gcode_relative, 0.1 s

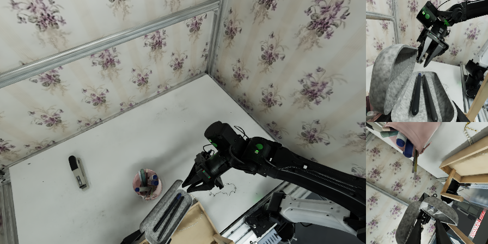R 225 -63 224, 3 88 -48, -81 -25 -53, 19. L 170 69 223, 31 -95 1, -95 -31 4, 65. Camera 151 1 757, 44 -28 -86, -54 -84 0

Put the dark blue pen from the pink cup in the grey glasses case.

T1 G91 G1 X2.0 Y-5.7 Z0.8 A-0.1 B-3.2 C2.3 S19.0
T2 G91 G1 X0.0 Y0.0 Z0.0 A0.0 B0.0 C0.0 S24.7
